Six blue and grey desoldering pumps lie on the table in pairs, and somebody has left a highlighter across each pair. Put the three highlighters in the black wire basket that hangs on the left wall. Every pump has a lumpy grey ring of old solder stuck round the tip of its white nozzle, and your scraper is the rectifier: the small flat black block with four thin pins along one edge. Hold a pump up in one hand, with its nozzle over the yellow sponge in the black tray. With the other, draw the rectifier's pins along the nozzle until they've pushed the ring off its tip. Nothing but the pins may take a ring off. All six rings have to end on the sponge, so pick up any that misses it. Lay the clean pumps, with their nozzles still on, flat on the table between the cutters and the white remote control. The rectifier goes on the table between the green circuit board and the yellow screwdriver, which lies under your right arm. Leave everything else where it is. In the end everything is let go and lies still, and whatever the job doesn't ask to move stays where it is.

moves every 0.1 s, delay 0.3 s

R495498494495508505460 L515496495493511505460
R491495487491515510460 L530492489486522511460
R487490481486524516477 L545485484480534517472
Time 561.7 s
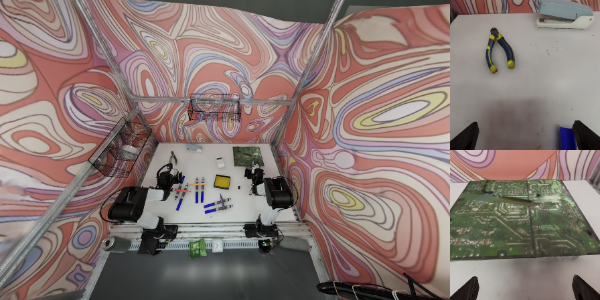C549 R561712386503541591600499497092 L412714374493551586600503506092

R488485479484531520500 L555481482476543521492
R492488476481536521500 L558492474470547524500
R495497469477539521500 L557503464466548526500
R497506462473540521500 L555509458464549527500
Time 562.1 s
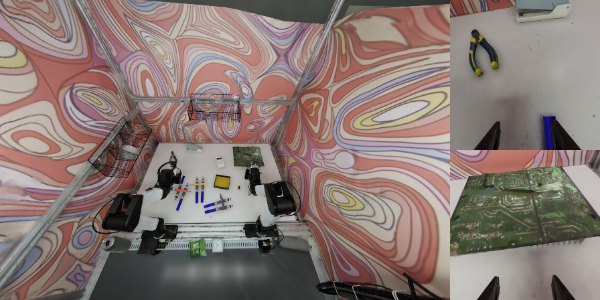C549 R554708382510552585597513480051 L425707373510563577595516475046

R497508458472541521500 L552513455463549528500
R497510455472543521500 L549515455463549528500
R494515452471543521500 L547513453464549528500
R492521449469543521500 L538511456468543525500
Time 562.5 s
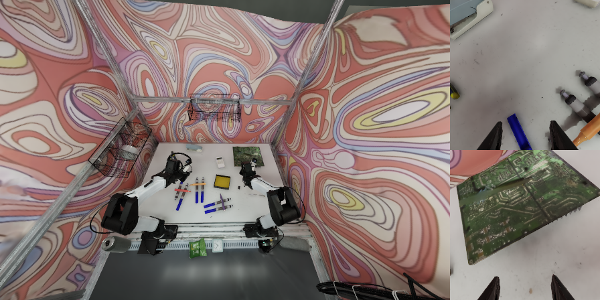C549 R548704377519569569583526451051 L442705368521583552572523434046

R490522447469543522500 L528508458471538522500
R485523447469544524500 L513506463477528517500
R481523447469544525500 L505503470482520514500
R481520451471539523500 L497501476487512510500
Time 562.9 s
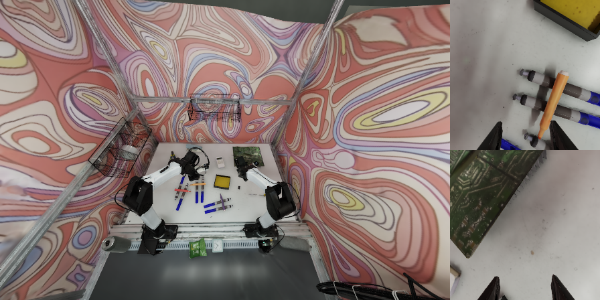C549 R544707368522588541551525418051 L460707360516597517530512405046

R483516456474535520500 L495500482491507507500
R488509465479527515500 L493500487493504505500
R492505473483520510500 L494500490495503504500
R496502481488513505500 L495500492496503503500
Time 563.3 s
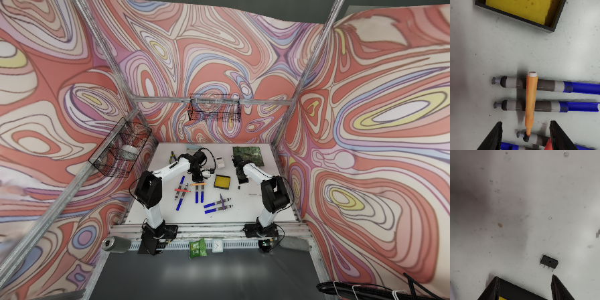C549 R537714357508599513512512401051 L463708356509599504515503401046

R499501486491507502500 L496500493496502503500
R502500489493504500500 L497500494497502502500
R503500490494503499500 L498500496
R505500490494502498500 L498500497
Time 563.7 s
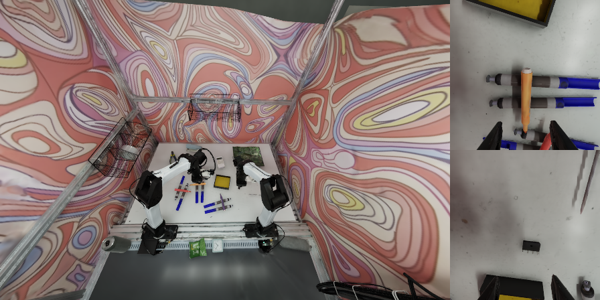C549 R534715353499600503497503400051 L462708354508600502513501401046

R505500490494502497500
R505500491495501497500
R504500493496501498500
R503500495497500498500
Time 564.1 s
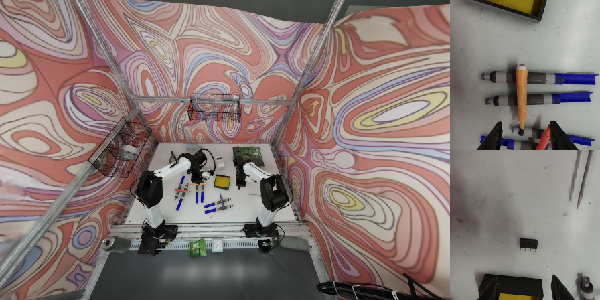C549 R534715352499600500495500400051 L461708353506600500512499401046

R502500498
hold
hold
hold
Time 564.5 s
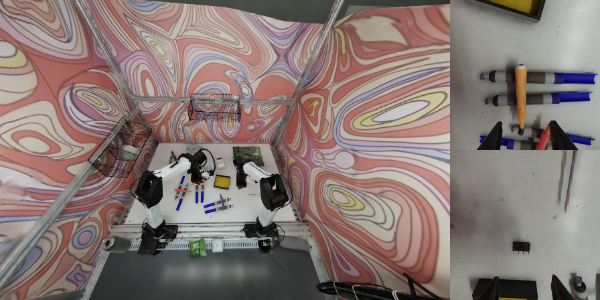C549 R535715350500600497494497400051 L461708353506600499512499401046

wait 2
R498506504501499500491 L497507503
R495513507501499500491 L494515505
R495521507501499500495 L494524504
R496526506 L494533502
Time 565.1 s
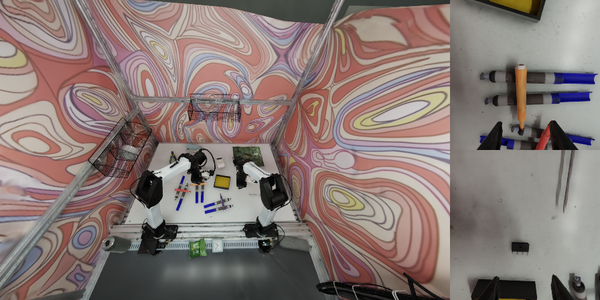C549 R535715350501600497494497400047 L461708353506600500512499401046

R498527504 L496535501
R499529501 L498533502
R499525500 L499526504
R499521501 L500521504
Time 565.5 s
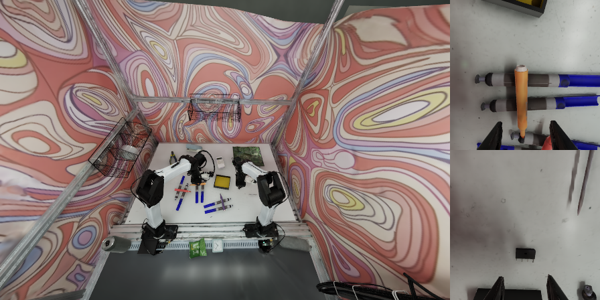C549 R534721352501600496494496400043 L460715353506600498511498401046

R499515501 L499515504
R499511500 L498512502
R500509498 L497510500
R501507497 L497508499
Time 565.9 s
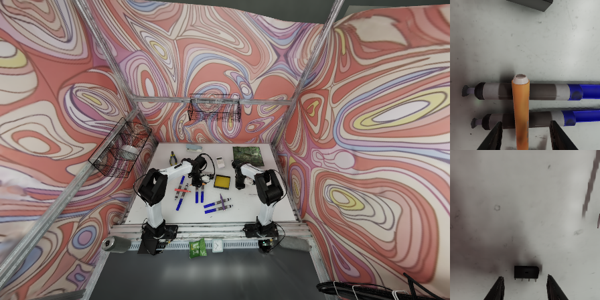C549 R534727353501600497494497400043 L461721354506600500511499401046

R501507496 L496507499
R501506495 L496507499
R501506495 L496507498
R501505496 L496507498
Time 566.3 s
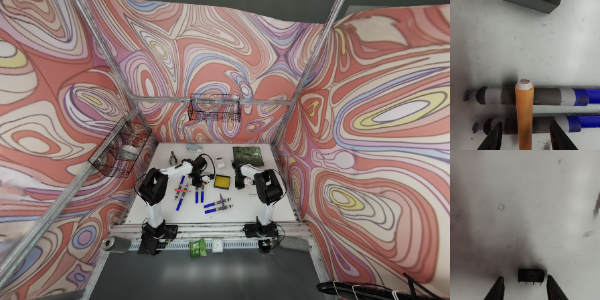C549 R534727353500600498494498400043 L461722354507600501511500401046

R500503498 L497505498
R500503498 L498503499
R500503498500500500460 L499501500500500500460
R500503498500499500460 L500500499500500500460
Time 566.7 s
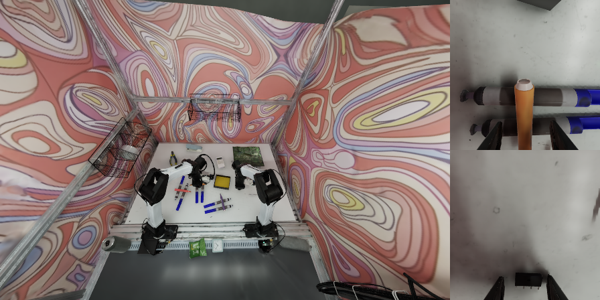C549 R534728353500600498494498400043 L460723354506600500511499401046

R500503496499499500477 L500500499500500500475
R500503496499500500477 L500500499500500500487
R500503496499500500477 L500500499500500500487
R500503496 L500500499500500500487
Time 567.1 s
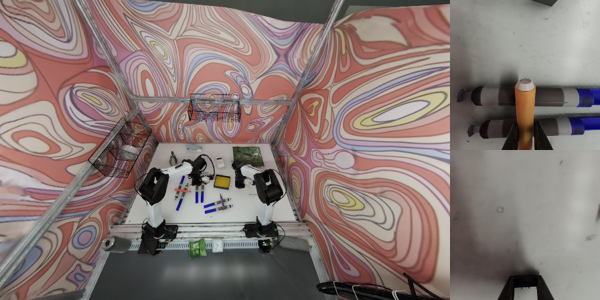C549 R534728353500600499494499400024 L460723354506600500511499401014

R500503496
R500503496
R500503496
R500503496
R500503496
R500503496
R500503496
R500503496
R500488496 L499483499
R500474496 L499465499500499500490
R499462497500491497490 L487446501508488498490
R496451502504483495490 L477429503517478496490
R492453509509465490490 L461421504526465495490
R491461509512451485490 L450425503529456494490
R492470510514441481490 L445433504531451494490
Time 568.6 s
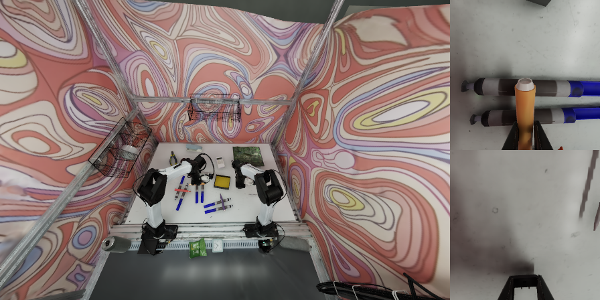C549 R534723353503600497499498400024 L458714353507600504517503402014

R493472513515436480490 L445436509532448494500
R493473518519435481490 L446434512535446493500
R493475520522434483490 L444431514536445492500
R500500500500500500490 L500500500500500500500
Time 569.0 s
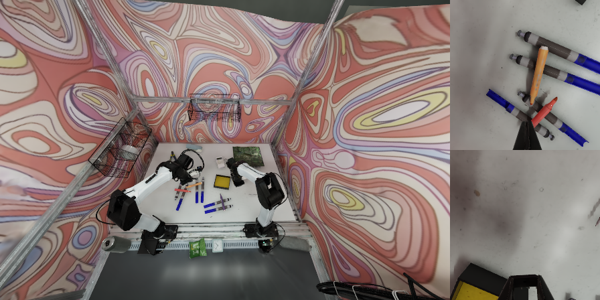C549 R530715354514598512549504413024 L442693351504594534555527421000

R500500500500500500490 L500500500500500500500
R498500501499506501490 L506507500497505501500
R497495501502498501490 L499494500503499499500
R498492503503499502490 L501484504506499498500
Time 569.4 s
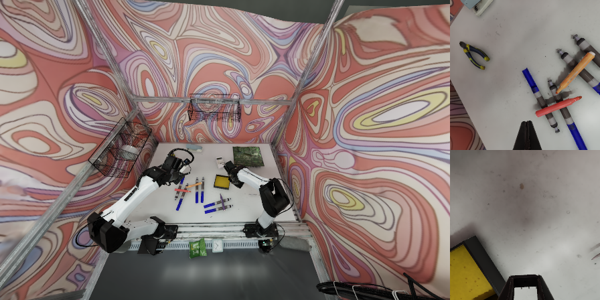C549 R530715354517596522573502432024 L435686352496588547572535441000

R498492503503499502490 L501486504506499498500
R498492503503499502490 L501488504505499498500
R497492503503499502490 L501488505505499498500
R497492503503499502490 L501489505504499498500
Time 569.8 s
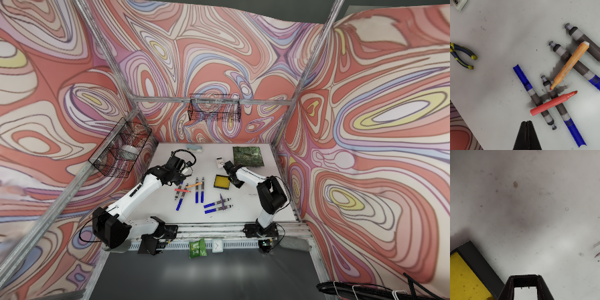C549 R530715354518596522573502432024 L434687351495589546572535440000

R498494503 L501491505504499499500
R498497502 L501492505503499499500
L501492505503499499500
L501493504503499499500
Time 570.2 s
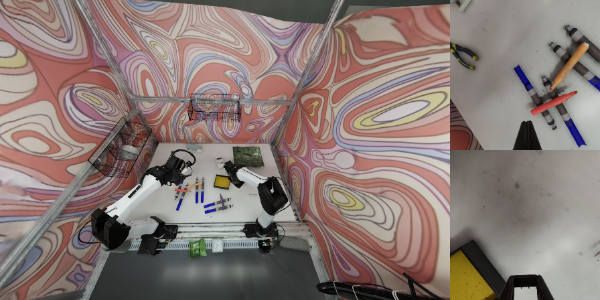C549 R530714354517596523574504432024 L434686350496588547572535440000

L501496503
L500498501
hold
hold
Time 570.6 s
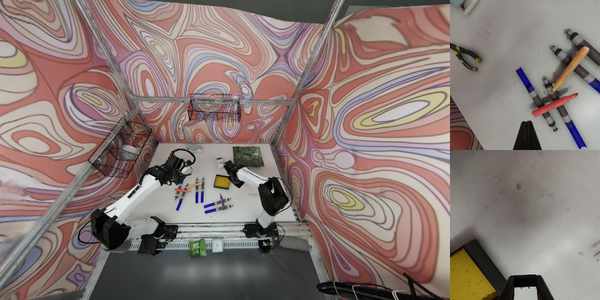C549 R530713354516596524574504433024 L434684351496587549573536442000

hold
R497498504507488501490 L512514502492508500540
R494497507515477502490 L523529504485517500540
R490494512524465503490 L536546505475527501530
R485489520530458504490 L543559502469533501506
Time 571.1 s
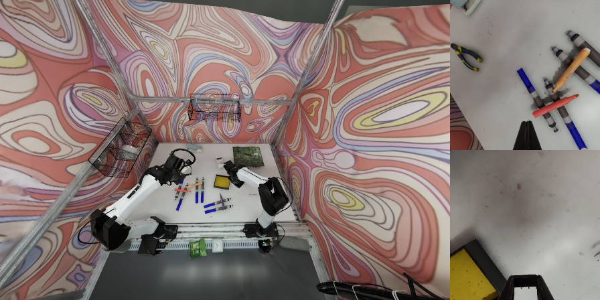C549 R530714354515595526577506437024 L435685352497588548572535440026

R480485528535454505490 L541554499470533500500
R476483532537451506490 L537547493473531498500
R474480533538449507490 L527533489478525498500
R471475534540448508490 L519524487482520498500
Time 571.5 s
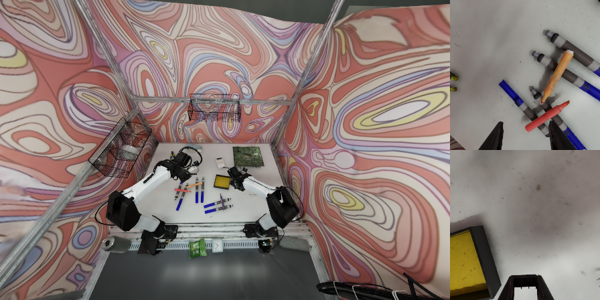C549 R529715353499589546593517468024 L445698357503596527556521420044

R467470533541446509490 L510516485487513499500
R465466530543444510490 L505512484489509499500
R465465527544443510490 L502510483490506499500
R465466521545442510490 L501510484491505500500
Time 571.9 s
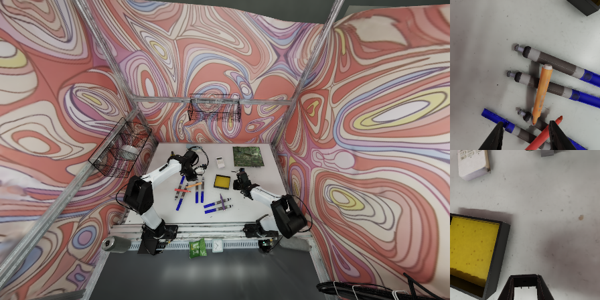C549 R527716359465571562594526523024 L452705358508599513540509409044

R468466514542447509490 L500509485491504500500
R470465509539452509490 L500510486492504500500
R475462509534462508490 L500509488493503500500
R480465508529470507490 L500506491495502500500
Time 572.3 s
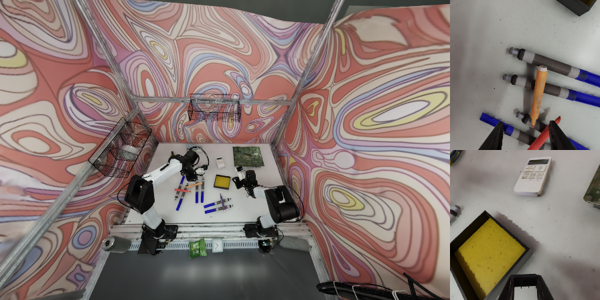C549 R522716364436553556574522564024 L453705357509599512538507408044

R487474504520480506490 L499504494497501500500
R491483501513487505490 L499503496
R494487501508492504490 L499502498
R496489503506494503490 L498502499
